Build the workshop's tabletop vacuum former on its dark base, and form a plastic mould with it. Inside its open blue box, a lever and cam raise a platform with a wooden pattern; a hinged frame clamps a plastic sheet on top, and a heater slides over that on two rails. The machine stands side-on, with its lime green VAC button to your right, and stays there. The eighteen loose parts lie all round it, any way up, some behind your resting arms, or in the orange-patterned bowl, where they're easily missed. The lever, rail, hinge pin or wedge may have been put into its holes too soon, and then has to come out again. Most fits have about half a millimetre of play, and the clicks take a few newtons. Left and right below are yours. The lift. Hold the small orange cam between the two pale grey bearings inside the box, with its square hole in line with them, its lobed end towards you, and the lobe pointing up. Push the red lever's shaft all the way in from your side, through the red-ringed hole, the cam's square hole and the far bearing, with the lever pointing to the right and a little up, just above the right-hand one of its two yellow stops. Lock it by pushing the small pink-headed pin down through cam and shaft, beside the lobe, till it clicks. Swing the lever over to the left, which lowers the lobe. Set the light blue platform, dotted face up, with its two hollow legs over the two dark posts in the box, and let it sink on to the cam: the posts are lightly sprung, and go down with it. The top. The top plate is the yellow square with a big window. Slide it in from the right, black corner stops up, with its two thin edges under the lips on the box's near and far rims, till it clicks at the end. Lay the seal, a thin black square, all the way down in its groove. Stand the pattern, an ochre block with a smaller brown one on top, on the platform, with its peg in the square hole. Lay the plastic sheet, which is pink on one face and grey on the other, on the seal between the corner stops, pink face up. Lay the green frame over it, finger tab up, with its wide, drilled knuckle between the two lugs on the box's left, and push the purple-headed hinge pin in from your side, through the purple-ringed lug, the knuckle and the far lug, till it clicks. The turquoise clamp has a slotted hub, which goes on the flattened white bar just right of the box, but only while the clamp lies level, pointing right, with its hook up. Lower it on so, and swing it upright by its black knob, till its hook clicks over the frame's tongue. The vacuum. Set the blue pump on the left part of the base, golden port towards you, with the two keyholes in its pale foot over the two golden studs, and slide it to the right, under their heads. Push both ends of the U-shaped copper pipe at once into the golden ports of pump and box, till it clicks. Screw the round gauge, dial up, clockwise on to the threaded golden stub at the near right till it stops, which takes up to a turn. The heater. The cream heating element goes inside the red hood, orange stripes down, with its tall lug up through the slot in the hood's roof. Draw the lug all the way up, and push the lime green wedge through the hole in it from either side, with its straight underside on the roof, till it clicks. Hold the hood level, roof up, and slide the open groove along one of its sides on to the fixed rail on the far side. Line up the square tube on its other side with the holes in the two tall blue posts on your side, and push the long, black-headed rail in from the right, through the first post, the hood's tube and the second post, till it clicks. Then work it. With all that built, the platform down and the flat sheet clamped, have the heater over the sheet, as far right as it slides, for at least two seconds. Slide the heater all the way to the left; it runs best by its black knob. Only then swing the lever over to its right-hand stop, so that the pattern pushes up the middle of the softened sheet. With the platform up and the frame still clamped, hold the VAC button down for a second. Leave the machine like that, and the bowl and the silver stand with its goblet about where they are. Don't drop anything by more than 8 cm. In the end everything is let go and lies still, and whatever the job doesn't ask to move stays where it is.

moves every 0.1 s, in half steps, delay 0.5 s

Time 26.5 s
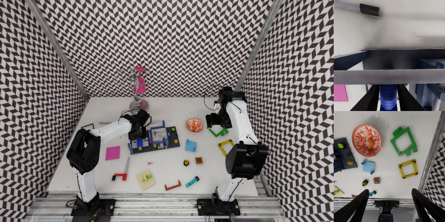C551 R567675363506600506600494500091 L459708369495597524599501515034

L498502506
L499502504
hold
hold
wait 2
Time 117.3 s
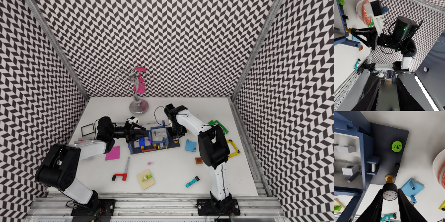C551 R514708365508600501594492533031 L474665352600500499500403524033

R499502502
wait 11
R499506502
R499510504
R499512502
R499516502
R500514500
R501514498
R503516497
R503516497
R503516497
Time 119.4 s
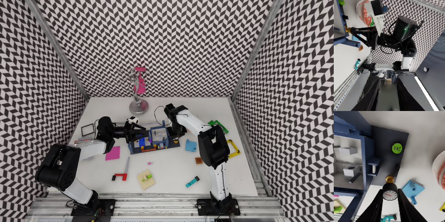C551 R514708366507600502594493533031 L474665352600500499500403524033

R503514497
R501512496
R501510496
R501510498
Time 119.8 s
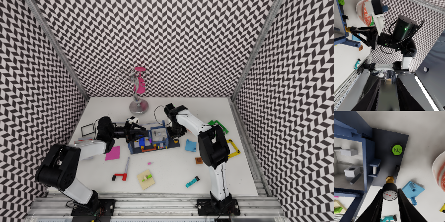C551 R513708366506600503594493532031 L474665352600500499500403524033

R501506498
hold
hold
hold
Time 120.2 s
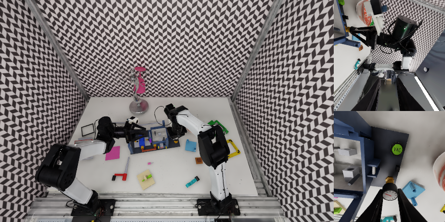C551 R514708366507600502594493532031 L474665352600500499500403524033

R500502500
R500506500
R498508499
R496510499
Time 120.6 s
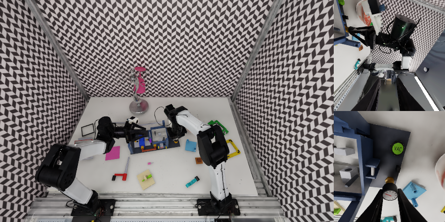C551 R514710366507600501594493532031 L474665352600500499500403524033

R496508501
R496508501
R496508501
R497508501
R497508501
R497508501
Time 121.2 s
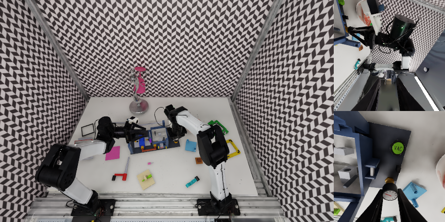C551 R514710365507600501594493532031 L474665352600500499500403524033

R497506501
R497506501
R497506501
R497506501
R497506501
R497506501
R497508501
R497506501500498500508
R497506501
R497506501
R497506501
R497506501
R497506501
R497506501
R497506501
R497506501
R497506501
R497506501
R499506502
R497506501
R497506501
R499506502
R499506502
R497506501
R497506501
R499506502500532500500
R499506502499566502500
R497506501501594503500
R497506501501610504500
R497506501501618504500
R497506501501622504500
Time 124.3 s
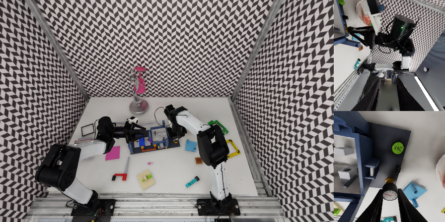C551 R514710365507600501595493531032 L474665352600500499500403524033

R497506501501622504500
R497506501501624504500
R497506501500624506500
R497506501500624506500
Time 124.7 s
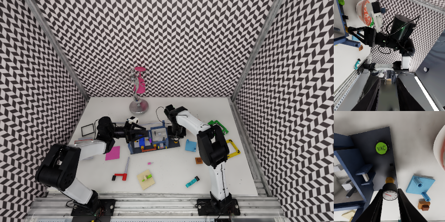C551 R515710366506600499599494492032 L474665352600500499500403524033

R496506501500624506500
R496506501500624506500
R496506501501592504500
R496504501501558503500
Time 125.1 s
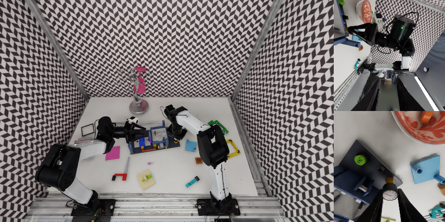C551 R516710367504600496579494439032 L474665352600500499500403524033

R496504501501530503500
R495504502499516502500
R496504501499508502500
R496504501
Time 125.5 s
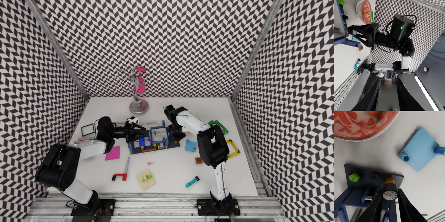C551 R518710366501600495534495406032 L474665352600500499500403524033

R496504501
R495504502
R495504502
R497504501
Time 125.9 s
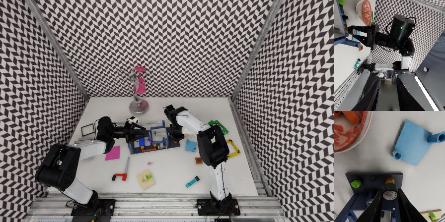C551 R518710366499600495517496402032 L474665352600500499500403524033

R497504501
R497504501
R497504503
R497504503500500500517
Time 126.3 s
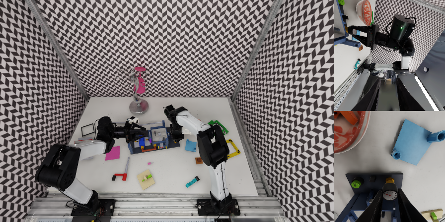C551 R518710366499600495516496401032 L474665352600500499500403524033

R497504503500500500517
R501500498500500500510
R505482491
R504476493
R504474495
R504476493
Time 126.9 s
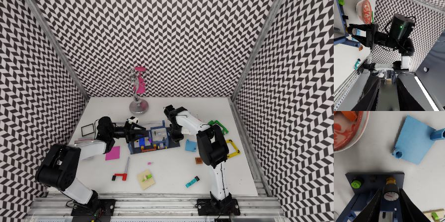C551 R517712367498600496515496401042 L474665352600500499500403524033

R504476495
R505480498500500500500
R508488496496500501500
R506496500496460499500
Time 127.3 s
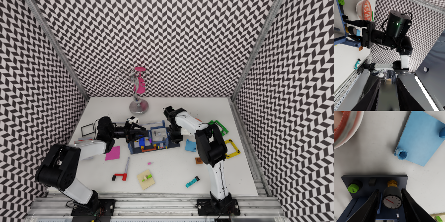C551 R517714367498600495515495401047 L474665352600500499500403524033

R503498503498420499500
R500500506500388500500
R499500508500370500500
R499500508502360501500
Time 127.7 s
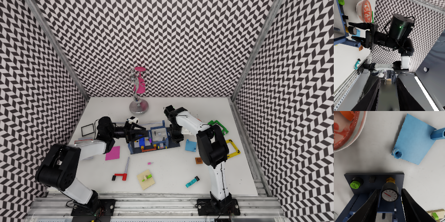C551 R517711366498600495515495401047 L474665352600500499500403524033

R499502510502356501500
R499502510502354501500
R499502510502352501500
R499502510502352501500
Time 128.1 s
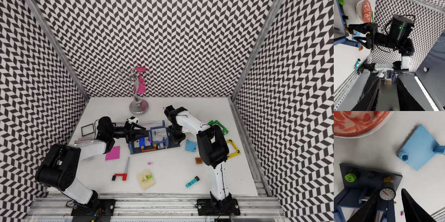C551 R517711365501600493547493412047 L474665352600500499500403524033

R498502512502352501500
R498502512502392501500
R497502514502432501500
R497502514503464503500
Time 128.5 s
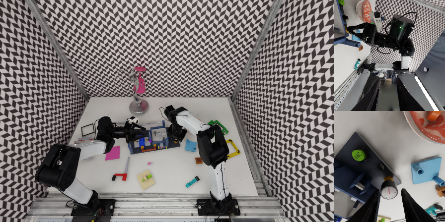C551 R516711365505600494591493460047 L474665352600500499500403524033

R497504514503480503500
R497504514503488503500
R497504514503494503500
R495504513
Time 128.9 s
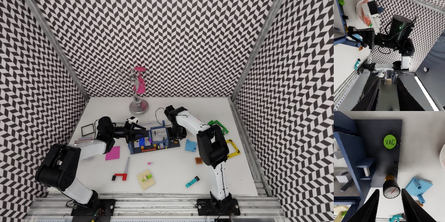C551 R514711364507600497598493520047 L474665352600500499500403524033

R496504511
R499504510
R499504508
R501506504
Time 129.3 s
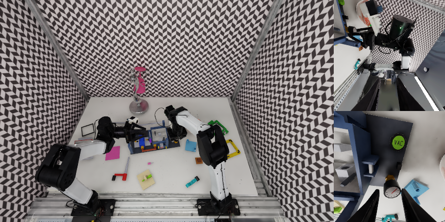C551 R514711363507600498595494531047 L474665352600500499500403524033

R499506502
R500506500
R501506498
R501506498
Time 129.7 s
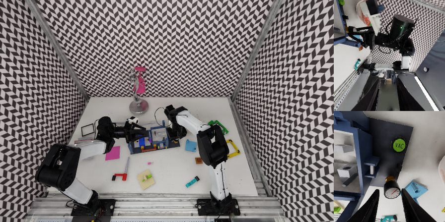C551 R514710364507600499594494533047 L474665352600500499500403524033

R501506498
R501504498
hold
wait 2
R501500498498500499495
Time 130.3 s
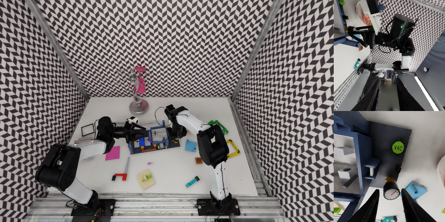C551 R514710365506600500594494532047 L474665352600500499500403524033

R501500498498500499495
R501500498500500500495
R501502498500500500495
R501502496500500500495
R501502496498500499495
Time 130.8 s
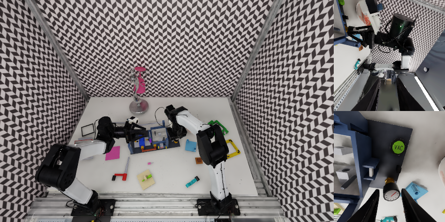C551 R514711365507600499594494532047 L474665352600500499500403524033

R501502496499500497495
R501502496499500497495
R501502498500500500495
R501502498500500500495
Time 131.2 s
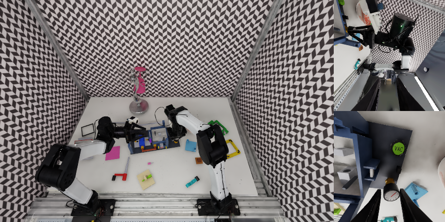C551 R514711366506600500594494532040 L474665352600500499500403524033

R501502498500500500495
R501502496498500499495
R501502496498500499508
hold
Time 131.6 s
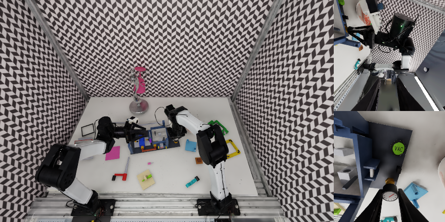C551 R514711366506600500595494532033 L474665352600500499500403524033

hold
hold
hold
R501500498500534500500
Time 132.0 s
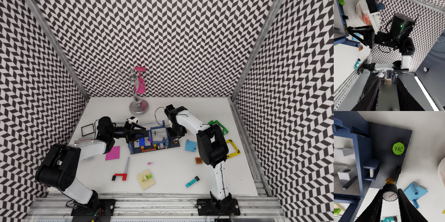C551 R514711366506600500595494532032 L474665352600500499500403524033

R501502498500566500500
R501502498498594499500
R501500498498608499500
R501500498498614499500
R501500498498618499500
R503500499497620501500
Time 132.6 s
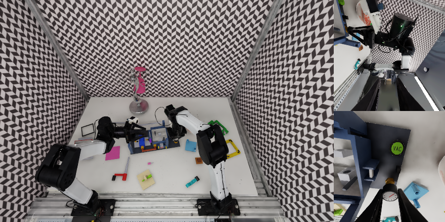C551 R514711366506600499597494525033 L474665352600500499500403524033

R503500499499622502500
R501500498499622502500
R498498499499622502500
R499498497499622502500
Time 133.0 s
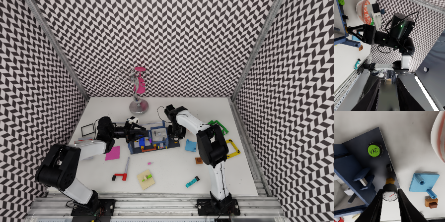C551 R515711366505600496597494476033 L474665352600500499500403524033

R498498499499622502500
R500498500499588502500
R500496500500554500500
R500496500500528500500
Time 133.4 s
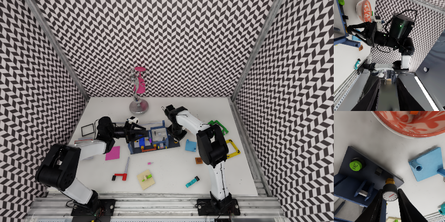C551 R517711367502600494568494427033 L474665352600500499500403524033

R498496499500514500500
R498496499500508500500
R498496499
R500496500
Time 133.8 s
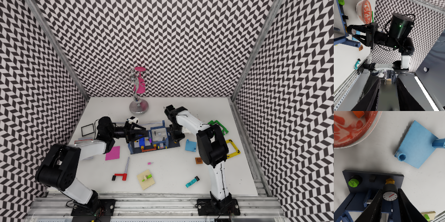C551 R518711366499600494524494403033 L474665352600500499500403524033

R500496500
hold
hold
hold
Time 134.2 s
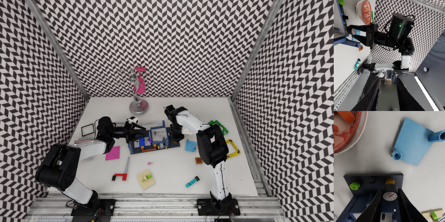C551 R518711366499600494515494401033 L474665352600500499500403524033

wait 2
R500496500500498500516
R499496502500498500516
R499496502500498500510
R501498504
hold
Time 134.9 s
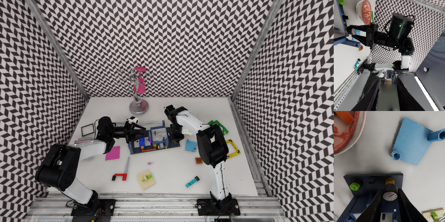C551 R518711366499600494514494401033 L474665352600500499500403524033

hold
hold
hold
R499502502
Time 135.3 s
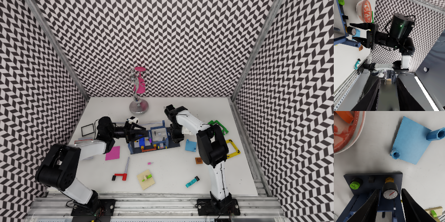C551 R518711366498600493514493401047 L474665352600500499500403524033

R497504503502500501500
R497504503502460501500
R499504502503420499500
R499504502503388499500
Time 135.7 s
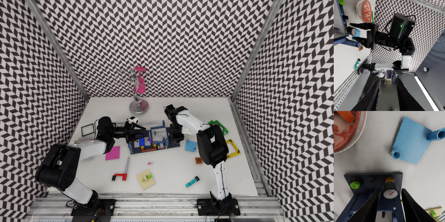C551 R518711366498600493515493401048 L474665352600500499500403524033

R499504502503370499500
R499504502503362499500
R499504502503358499500
R499504502503356499500
R499504502503356499500
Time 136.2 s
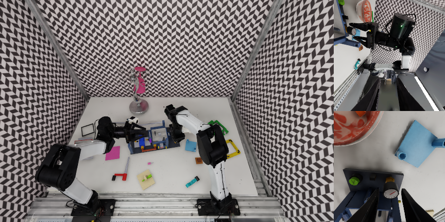C551 R517711366499600493534494406048 L474665352600500499500403524033

R499504502503354499500
R499504502503354499500
R499504502503394499500
R499504502503434499500
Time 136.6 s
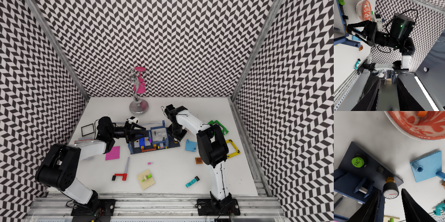C551 R516711366503600494584494446048 L474665352600500499500403524033

R499504502502466501500
R499504502502484501500
R499504502502492501500
R499504502
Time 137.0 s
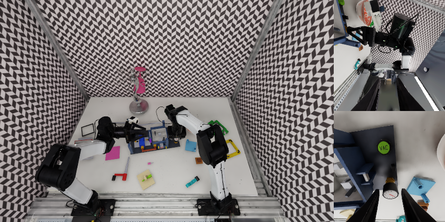C551 R514711366506600498599494511048 L474665352600500499500403524033

R499504502
R500504500
R500504500
hold
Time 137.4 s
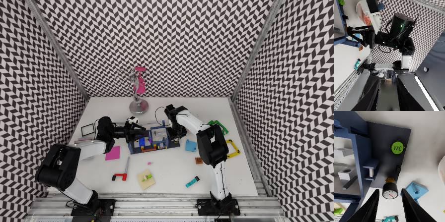C551 R514711365506600499595494531048 L474665352600500499500403524033

hold
hold
hold
R500500500500502500495
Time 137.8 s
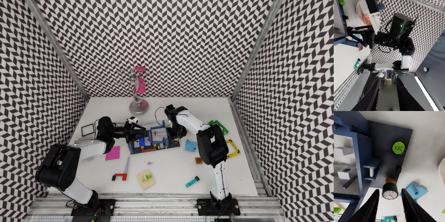C551 R514711365506600499594494532048 L474665352600500499500403524033

R500500500500502500495
R500500500500500500495
R500500500500500500495
R500500500500500500495
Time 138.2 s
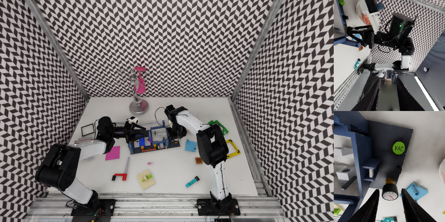C551 R514711365506600499594494532048 L474665352600500499500403524033

R500500500500500500495
R500500500500500500495
R500500500500500500495
R500500500500500500495
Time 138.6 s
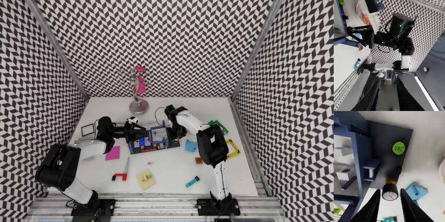C551 R514711365506600499594494532042 L474665352600500499500403524033

R500500500500500500495
R500500500500500500495
R500500500500500500495
R500498500500500500495
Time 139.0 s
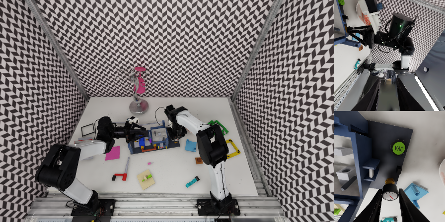C551 R514711365506600499594494532035 L474665352600500499500403524033

R500500500500500500508
hold
hold
hold
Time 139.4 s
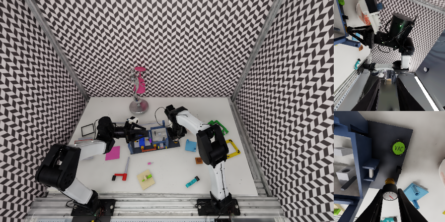C551 R514711365506600500594494532032 L474665352600500499500403524033

R500500500500534500500
R500500500499568502500
R500500500499594502500
R500500500499608502500
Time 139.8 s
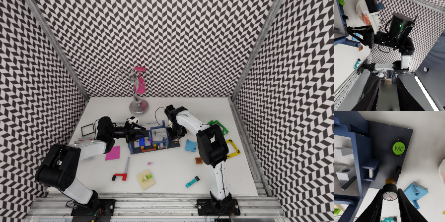C551 R514711365506600500594494532032 L474665352600500499500403524033

R500498500499616502500
R500498500497620501500
R500498500497620501500
R500498500499622502500
R497498501499622502500
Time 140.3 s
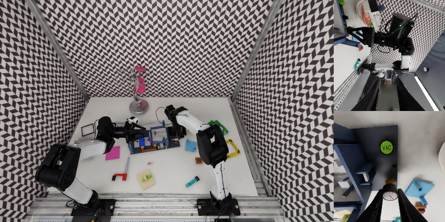C551 R514711366506600498600494504032 L474665352600500499500403524033

R497498501499622502500
R497496501499622504500
R497496501499622504500
R497496501501590503500
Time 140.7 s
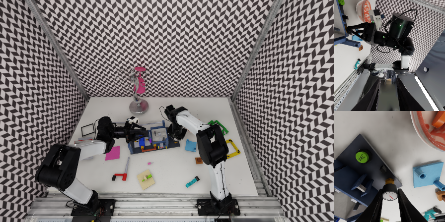C551 R516711367504600495586494450032 L474665352600500499500403524033

R497496503501556503500
R497496503501528503500
R497494503501514503500
R497494503501508503500
